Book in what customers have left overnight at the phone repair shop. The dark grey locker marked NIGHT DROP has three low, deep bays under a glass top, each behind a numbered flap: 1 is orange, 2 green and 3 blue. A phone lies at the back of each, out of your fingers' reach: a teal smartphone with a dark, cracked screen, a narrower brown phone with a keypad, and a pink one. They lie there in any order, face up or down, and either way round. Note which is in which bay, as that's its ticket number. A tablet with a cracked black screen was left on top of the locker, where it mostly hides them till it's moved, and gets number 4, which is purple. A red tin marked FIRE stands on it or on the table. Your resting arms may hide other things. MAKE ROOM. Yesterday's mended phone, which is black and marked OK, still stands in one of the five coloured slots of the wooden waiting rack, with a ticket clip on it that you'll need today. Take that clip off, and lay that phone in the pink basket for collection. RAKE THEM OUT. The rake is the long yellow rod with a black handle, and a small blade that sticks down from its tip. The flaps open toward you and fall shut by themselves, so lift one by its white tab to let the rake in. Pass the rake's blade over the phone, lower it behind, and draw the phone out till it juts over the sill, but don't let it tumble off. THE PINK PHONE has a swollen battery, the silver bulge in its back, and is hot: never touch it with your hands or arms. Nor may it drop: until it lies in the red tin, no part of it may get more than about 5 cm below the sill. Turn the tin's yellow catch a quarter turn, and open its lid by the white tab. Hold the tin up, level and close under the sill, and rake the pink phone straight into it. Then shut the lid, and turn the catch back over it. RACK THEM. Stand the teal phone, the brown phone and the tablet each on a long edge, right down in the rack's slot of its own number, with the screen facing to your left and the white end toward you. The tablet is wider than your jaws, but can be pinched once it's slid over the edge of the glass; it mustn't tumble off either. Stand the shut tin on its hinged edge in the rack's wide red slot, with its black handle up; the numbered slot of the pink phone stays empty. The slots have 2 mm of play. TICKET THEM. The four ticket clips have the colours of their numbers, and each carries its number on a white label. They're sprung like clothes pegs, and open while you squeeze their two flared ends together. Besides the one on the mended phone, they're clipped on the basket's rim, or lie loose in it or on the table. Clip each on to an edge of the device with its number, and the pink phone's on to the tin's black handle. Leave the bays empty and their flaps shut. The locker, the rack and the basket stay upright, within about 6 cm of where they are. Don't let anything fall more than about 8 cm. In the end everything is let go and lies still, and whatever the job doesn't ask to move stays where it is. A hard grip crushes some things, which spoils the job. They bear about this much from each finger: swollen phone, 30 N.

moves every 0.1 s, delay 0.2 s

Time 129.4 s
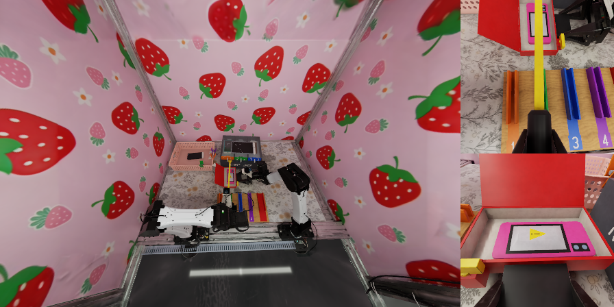C551 R518714370404528504502492600061 L497684314507576565600496494020

R518523489488504495500 L485519498495502505490
R523521488488505495500 L493519497496502504490
R521518489489505495500 L498515498496502503490
R520512491491505496500 L501513498497502501490
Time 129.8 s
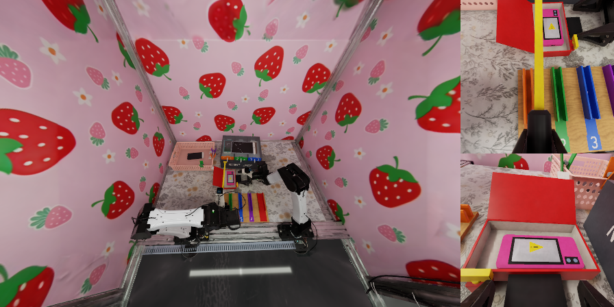C551 R520716370404528505503493600081 L490687314505577563600498494020

R518507492493504497500 L503512498497501500490
R517504492494504497500 L502513498497501501490
R517504493494504497500 L503512498497501501490
R516505492494504497500 L503512498497501501490
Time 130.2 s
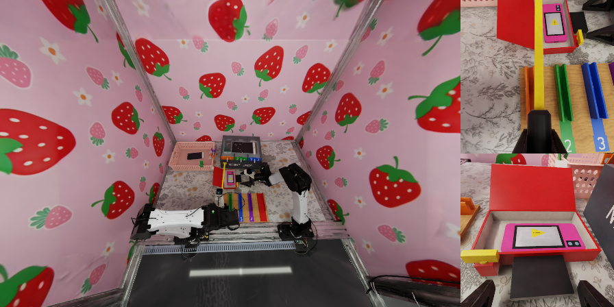C551 R523716370405529507506496600081 L490689314505577563600499493020

R516506492493504497500 L503513498497501501490
R516507492493504497500 L502513498497501501490
R514507492493503497500 L502511498497501501490
R511508492493503497500 L503509498497501501490
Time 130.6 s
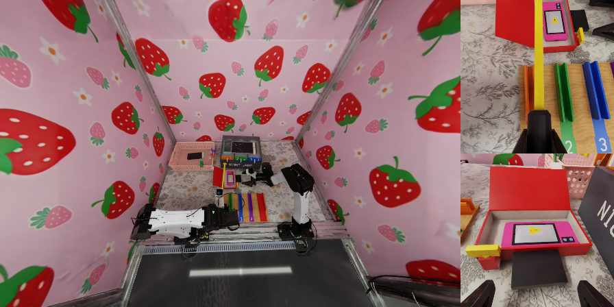C551 R526715370405529510509496600081 L490691314506577563600498493020

R508509491493502497500 L503507498497501501490
R508510491493502497500 L502507498497501501490
R508510491493502497500 L501507498497501502490
R508510491493502497500 L500506499498501502490
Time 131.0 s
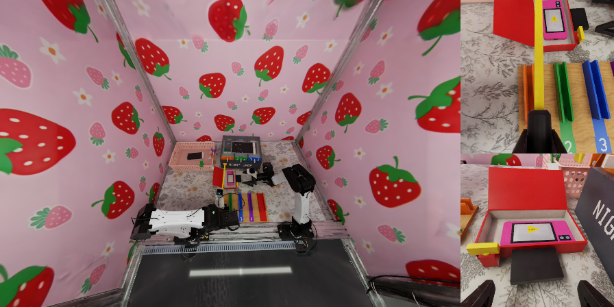C551 R527715370405529511510496599081 L490692313506578562600497493020

R507509493494502497500 L501504499
R504506496496501498500
R502504499497501498500
R501503500
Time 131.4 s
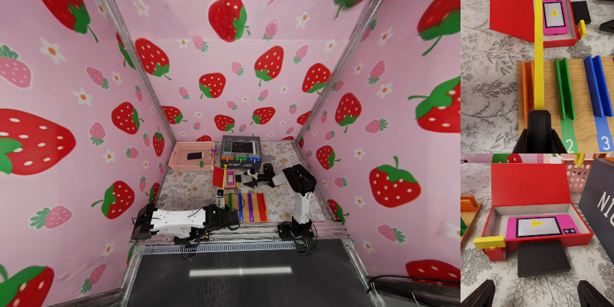C551 R529716368405531510510500599081 L490693313506579561600499492020

hold
hold
hold
hold
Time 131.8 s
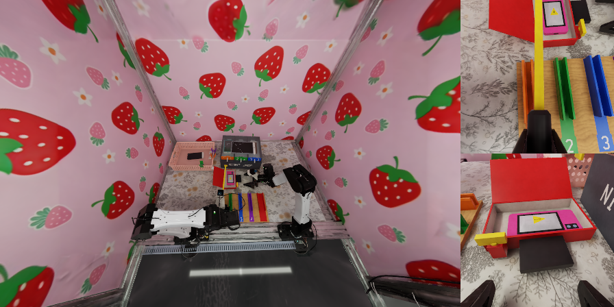C551 R529717367406533510511502599081 L491693313506579561600499492020

hold
R492488507501504498460 L499500501
R483477514502509496460
R478470519502512495460
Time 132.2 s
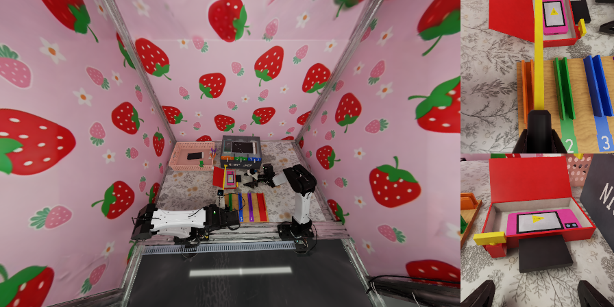C551 R529717368406533511512502599064 L491693313506579561600499492020

R471468523502515496460
R470473527500518496466
R476483525498518497488
R474490528498521499500
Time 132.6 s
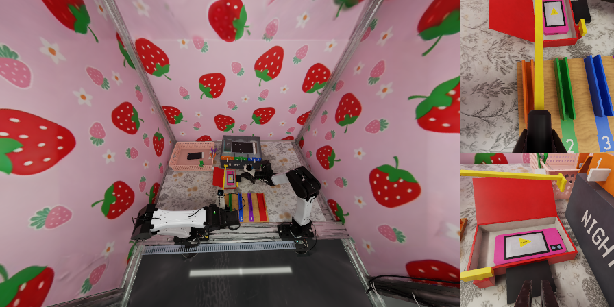C551 R521707373410536523524497597000 L490694313505579561600499492020

R472493531499523500500
R477494526500519501500
R476498527501519504500
R480505527501519505500
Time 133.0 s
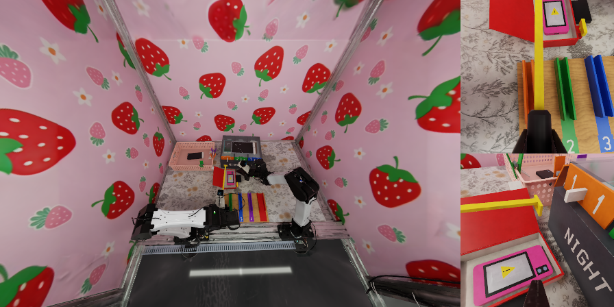C551 R513702379416538538540497592000 L490694313505579561600499492020

R478508526501518505500
R482504520501513504500
R484498519502512506500
R485496518503511506500
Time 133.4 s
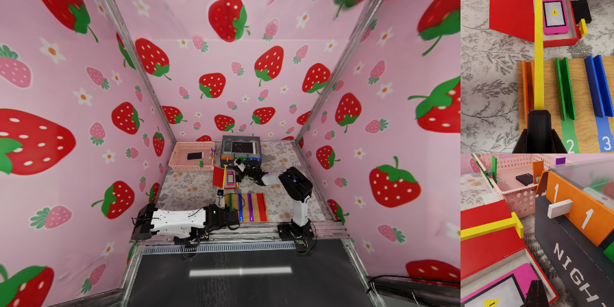C551 R508705384422537550554499584000 L490694313506579561600499492020

R484499516503510506500
R484502512502508505500
R486502511502507505500
R487501511503506505500
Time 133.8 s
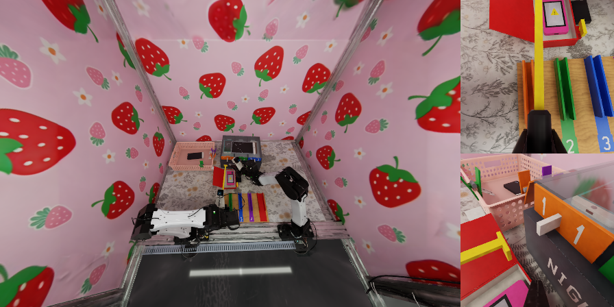C551 R505704388426534558561500579000 L490694313506579561600499492020

R486500511503506506500
R486501509503506505500
R487501507502504505500
R490501505502503504500
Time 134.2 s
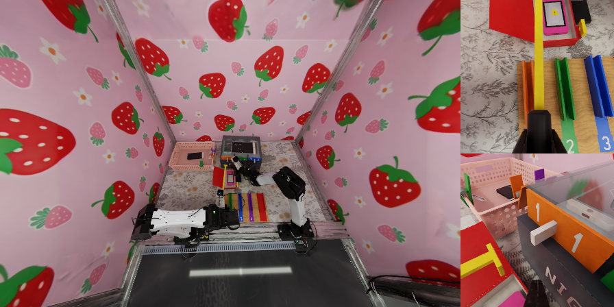C551 R503704391428531562566501575000 L490694313506579561600499492020

R492501504502502503500
R492502503502501502500
R492502502
R492502502
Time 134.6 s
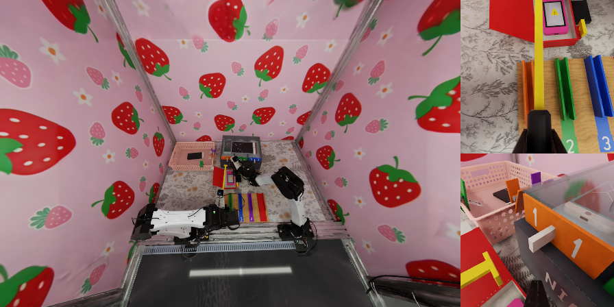C551 R502703391429531564567502574000 L490694313506579561600499492020

R493503501
R496502500
R498500501
R499498501
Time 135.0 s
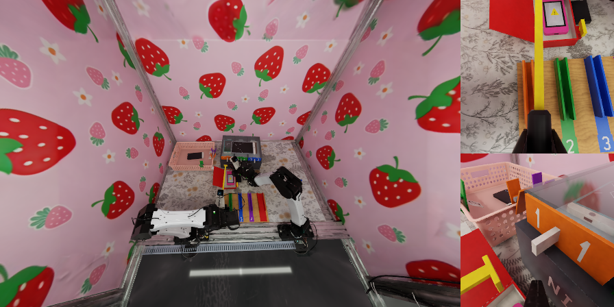C551 R500704392429529564567502574000 L490694313506579561600499492020

R500498501
hold
hold
hold
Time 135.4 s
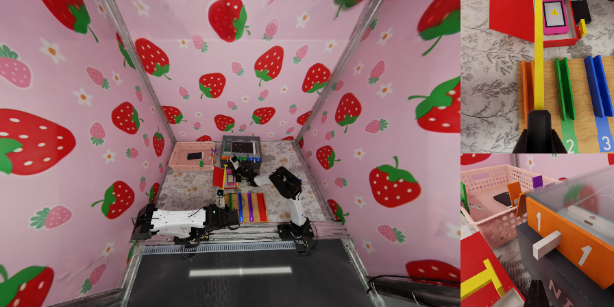C551 R500703392429528564567502574000 L490694313506579561600499492020

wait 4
R496499505500500501500 L500500501
R491497510501500502500 L500501503
R490495511502500503500 L500501504
R491495508 L500501504
R496494503501500502500 L501500504
R497490502 L501500504
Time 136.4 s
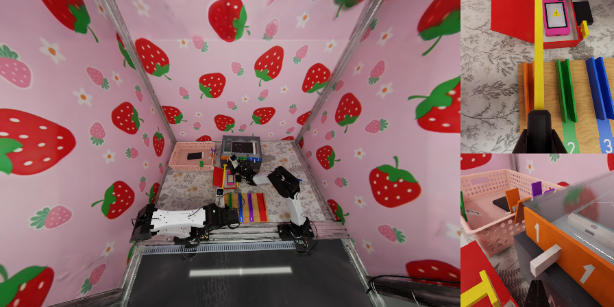C551 R498703395428525565567502574000 L490694314505579561600500493020

R498489500502500502500 L502500504500500500490
R498486500502500502500 L502501503
R498484499503500502500 L502501503
R498480498503499503500 L502501504
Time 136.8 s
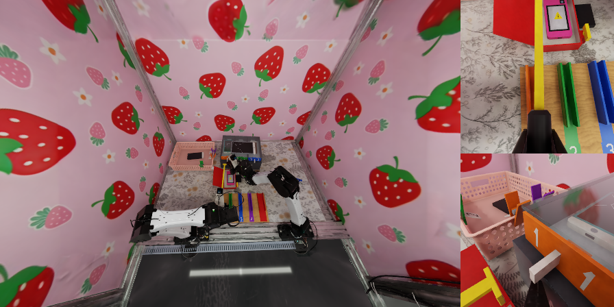C551 R497702395428525565568502574000 L489694316504579561600500493020

R498477496503499503500 L502502502
R498474495504499503500 L502502500
R498471493504499503500 L502502499
R499469492504499504500 L502501499
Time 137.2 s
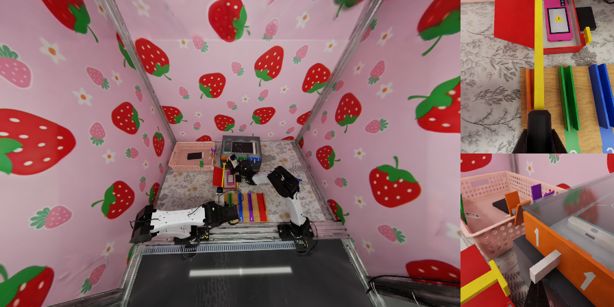C551 R497702395428525565567502574000 L489694317504579562600500494020

R500472493504499503500 L502501499
R501475494503499503500 L501501499
R501476495503499503500 L501501499
R501475495504499503500 L501501499
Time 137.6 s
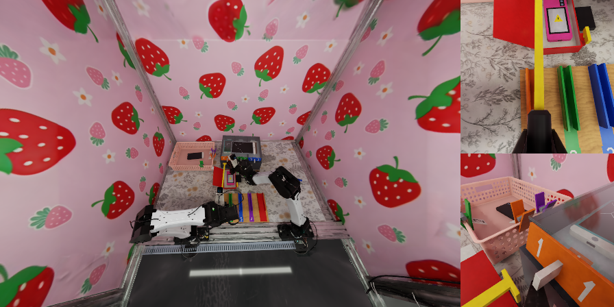C551 R496698394427523565567502574000 L489694317504579562600500493020

R501473495504499503500
R501474495504499503500
R501476496503500503500
R502479496503500503500
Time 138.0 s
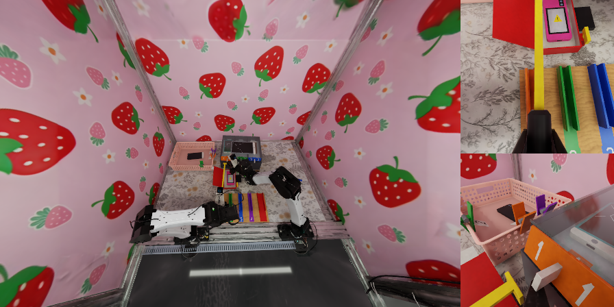C551 R496697394427522565567502574000 L490694317504579562600500493020

R502480496503500502500
R502481496503500502500
R502480496503500502500
R501482497503500502500
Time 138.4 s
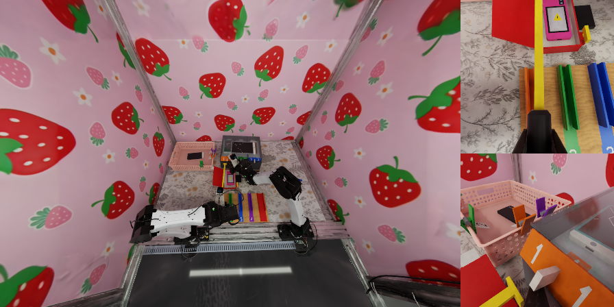C551 R496696393427521565567502575000 L490694317504579561600500493020

R501488499
R501495501
R502501502
R502503501
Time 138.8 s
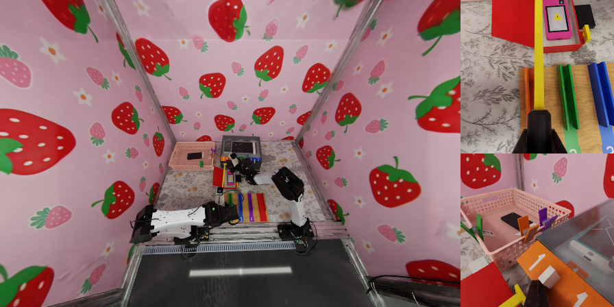C551 R496691392426518565566502575000 L490694317504579561600500493020

R502503501
R502503501
R501502502
R501502502
R501502501
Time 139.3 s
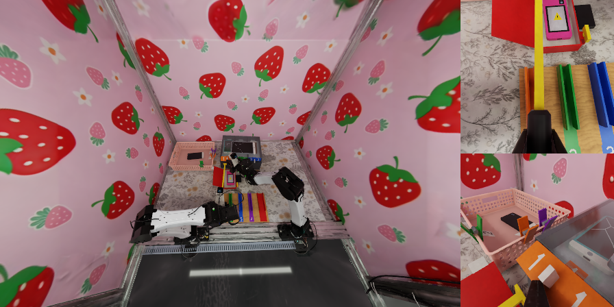C551 R496691392426518565566502575000 L490694317504579561600500493020

R500502501
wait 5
R500501501 L503500505
R501501501 L505500511
R501499502 L506500513
R500497502 L508498512
R500495502501500501500 L509497507501502499490
R500493502 L509496504503502499490
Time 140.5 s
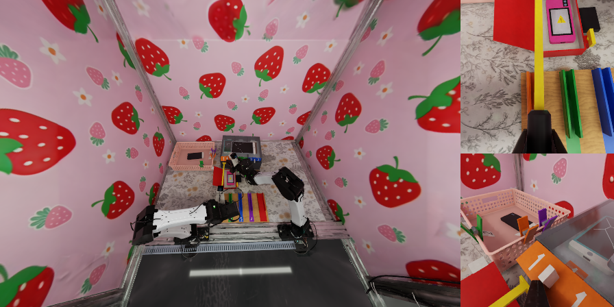C551 R496691392426518565566502575000 L490695320502579561600501495020

R500491503 L508495503504502498490
R501490504 L507493503505501498490
R501489504502500501500 L506493503506501498490
R501489505 L505493503507501498490
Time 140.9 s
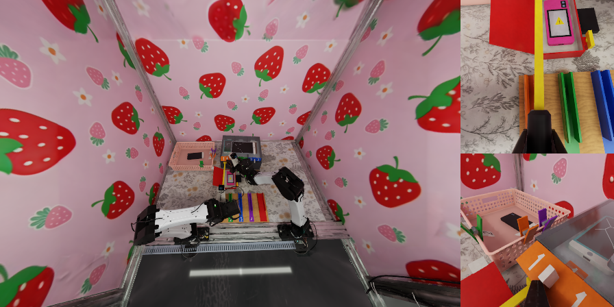C551 R496691392426518565566502575000 L491695321503579561600501494020

R500489505 L505493505508500498490
R501489505 L505493506507499498490
R500488505 L505495509507499499490
R501489505 L506495512506499499490
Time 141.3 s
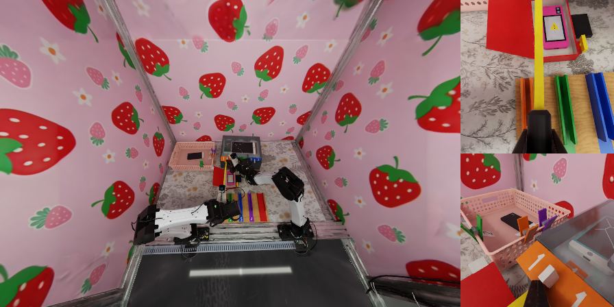C551 R496691392426518565566501575000 L492694321504577564600501493020

R501489505 L506494518507499499490
R501490504 L506494522507500498490
R502493503 L505494525507500499490
R503496502 L506495526507501499490
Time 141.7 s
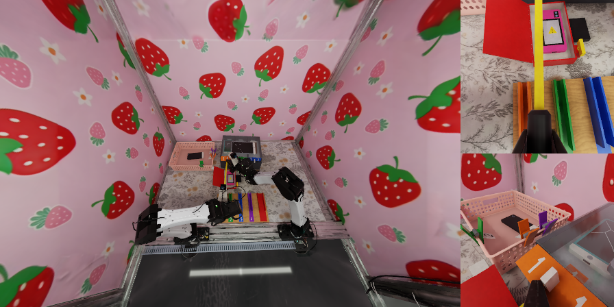C551 R496689393426516565566501575000 L493694324504576565600501493020

R503499501 L506495526506501499490
R502501501 L507495526506501498490
R502503500 L508495526506501498490
R501504500 L509495525506502497490
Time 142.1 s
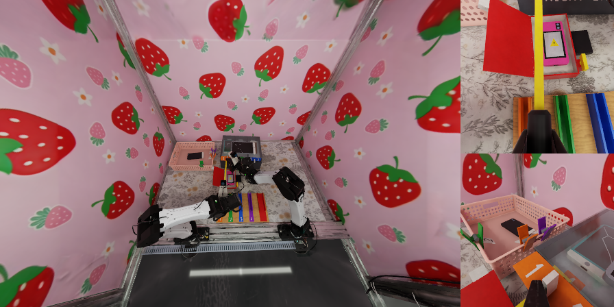C551 R496687393426515565566501575000 L493694331503574567600502494020

R501504500 L510494526506502497490
R501504500 L510493526507502496490
R501504500 L511492527507501496490
R501504500 L512492528507501496490
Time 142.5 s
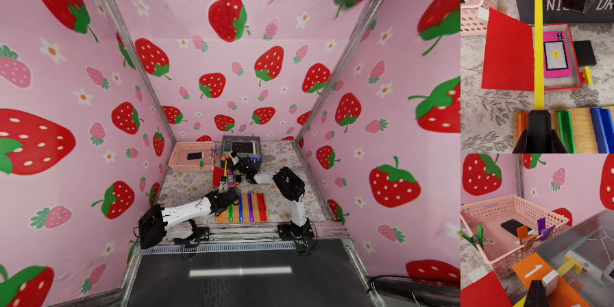C551 R496687393426515565566501575000 L493695338502573568600503494020

R501504500 L513490535507501495490
R501504500 L514488540506501495490
R501503500 L515486544506502494490
R501503500 L518484546505503494490
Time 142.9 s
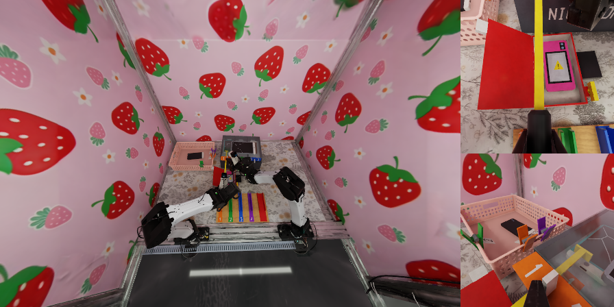C551 R496687393426515565566501575000 L493696346500572570600504496020

R515502495 L518484542505504494490
R529501490 L518484539505504494490
R539500486 L517485534505504494490
R540493484 L516485534505504494490
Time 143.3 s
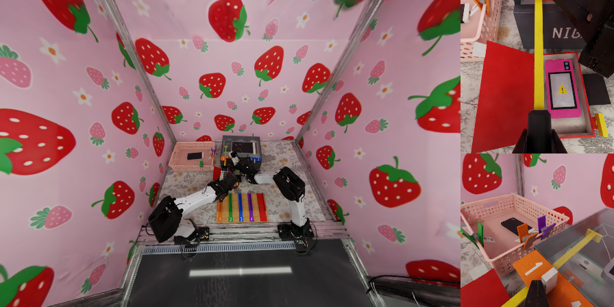C551 R500689392427518566567501574000 L493696358500572570600504496020

R532488478503496503500 L516482537505503494490
R526486475504494504500 L516481537506503494490
R510484479505492505500 L515483538505503494490
R497483485506492505500 L513486537504503495490
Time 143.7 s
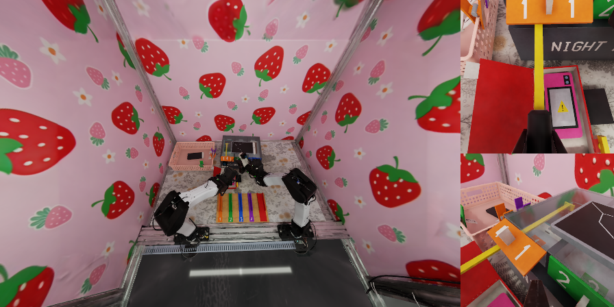C551 R518691390432523570572502569000 L494695366501572569600504495020

R487485488506492505500 L513487533504503495490
R486489488505492504500 L512487530504502496490
R486490487505492503500 L511488525504503496490
R487491488504492503500 L510489524504502496490
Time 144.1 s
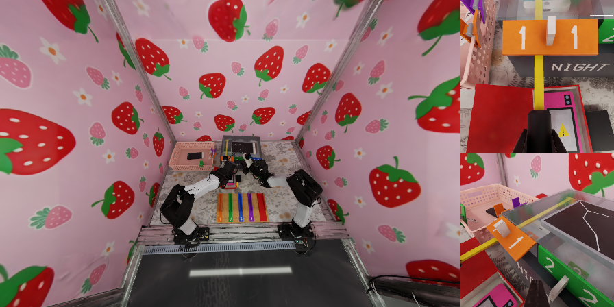C551 R520689390432520570572502570000 L495695375501573569600504495020

R490492490503494503500 L508489521504502496490
R491493492503496502500 L509489520504502496490
R493496494502497501500 L510488517504502496490
R496498497 L510488514504502496490
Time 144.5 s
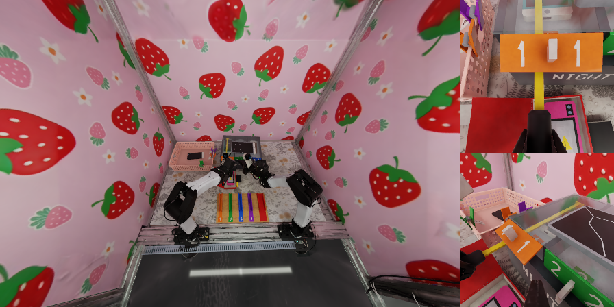C551 R518687388428517567568501573000 L494696379501573568600504494020

L510488511504502496490
L509489508501501496490
L509489507499501496490
L508491506495501497490
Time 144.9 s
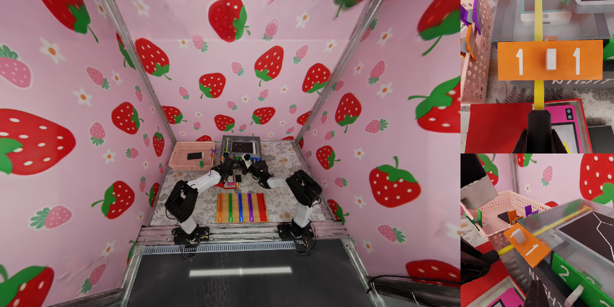C551 R517687387426516566567501575000 L495695380501574568600504493020

L505494503492500498490
L503496502490500498490
L500499500488500499490
L500503498490500499490
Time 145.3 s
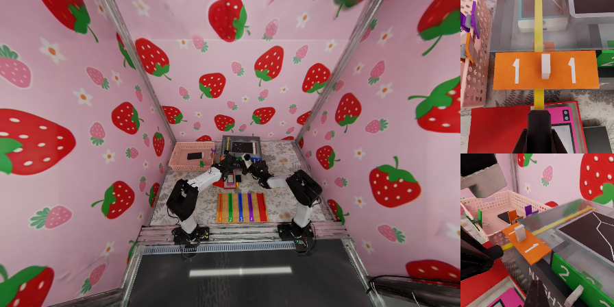C551 R517687387426516566567501575000 L496692382502576564600504493020

L500504497492500498490
L500504498495500498490
L501504498496500498490
L501504498496500498490
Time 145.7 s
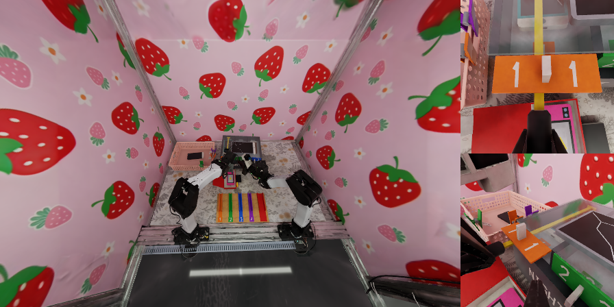C551 R517687387426516566567501575000 L496692382502580560600504492020

L501503498497500498490
L501504498497500499490
L501503498
L501503498
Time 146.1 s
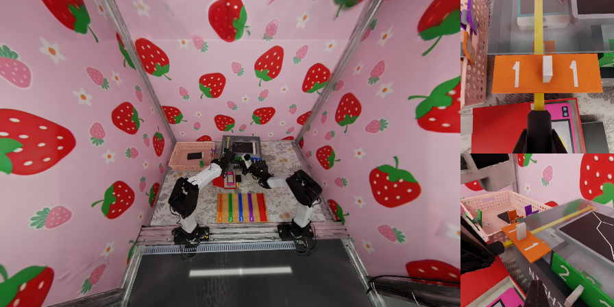C551 R517687387426516566567501575000 L496692382502581559600503492020

L500503498
L500503498
L500503498
L500503499
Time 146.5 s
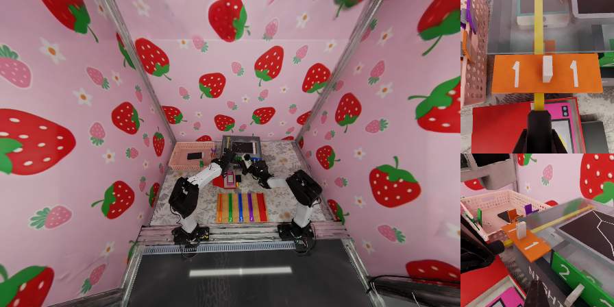C551 R517687387426516566567501575000 L496692382503581558600502493020

L500503499
L499503499
L499503499
L499502499
L499502499
L499502499
L501501497495500500490
L502500495490500501490
L506498496490500501490
L508500495490500501490
L505500490492501500490
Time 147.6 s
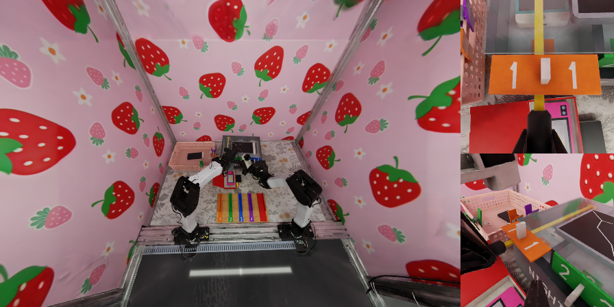C551 R517687387426516566567501575000 L496692383501585553600503494020

L502500486494501500490
L499499483495502500490
L497498481495502500490
L495497475496501500490
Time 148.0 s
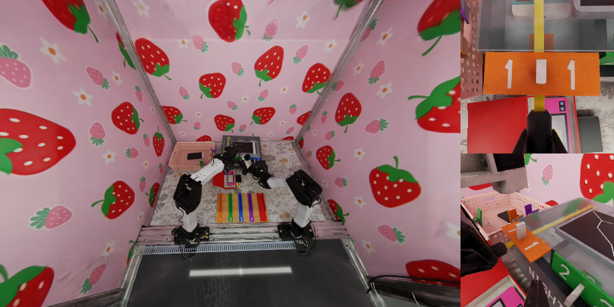C551 R517687387426516566567501575000 L497692382501587549600502494020

L495496468496501500490
L494496464496501500490
L497493465497502500490
L497492466
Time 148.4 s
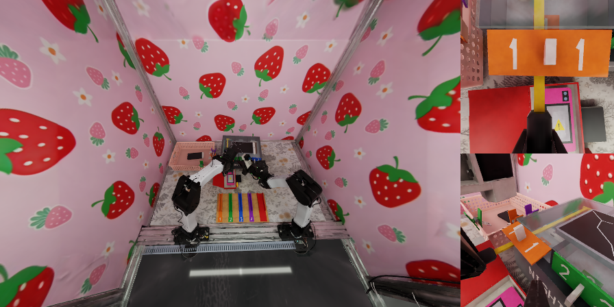C551 R517687387426516566567501575000 L495694376500589545600502495020

L497492467
L497491468499502500490
L497491469
L498491470
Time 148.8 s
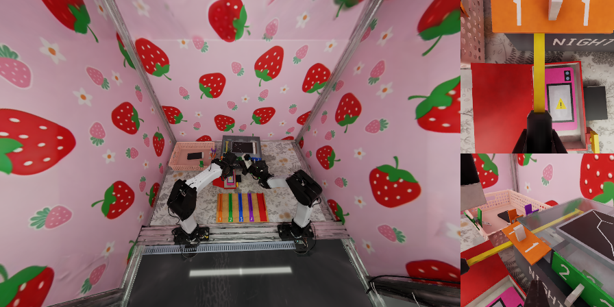C551 R517687387426516566567501575000 L494693367500591542600503495020

L498492469500501500490
L498491471
L498491474
L497492482
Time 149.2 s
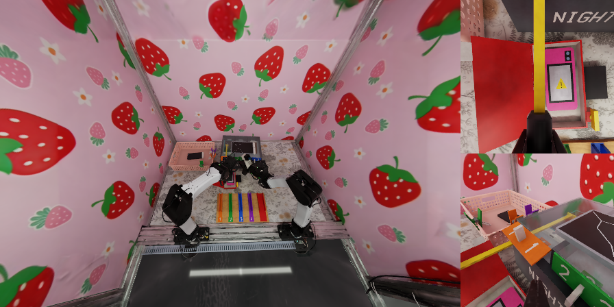C551 R517687387426516566567501575000 L494693359500592540600503494020

L498492484501501499490
L499492485
L499492486
L499492485
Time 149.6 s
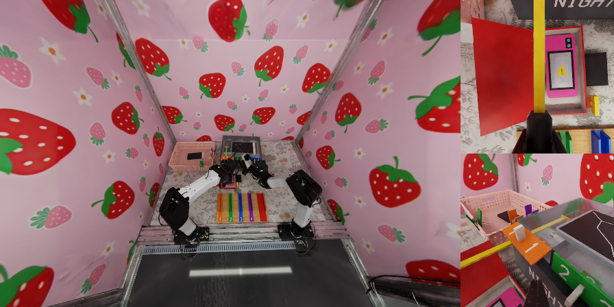C551 R517687387426516566567501575000 L493693355500592539600502495020

L499493486
L499493486502502499490
L499493487
L501493490504502499490
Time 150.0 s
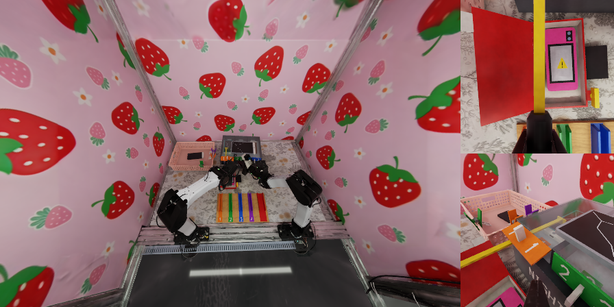C551 R517687387426516566567501575000 L493693352500592538600502495020

L504494492506502498490
L504494494506502498490
L503493497505502498490
L503491499505502498490
